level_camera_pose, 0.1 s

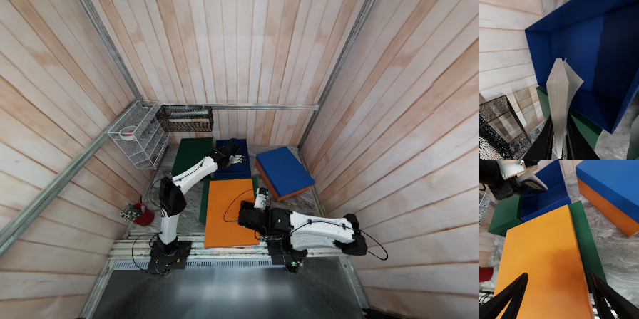R 57 672 273, -22 64 73, 92 39 -6, 90. L -78 668 574, -5 69 72, -2 72 -69, 12. Camera 874, 0 77 64, 100 0 0
R514668318478564573592539494090 L481667393495569572498572431012

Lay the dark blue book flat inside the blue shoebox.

R514668318478564573592539494091 L483675406500566575498575434000
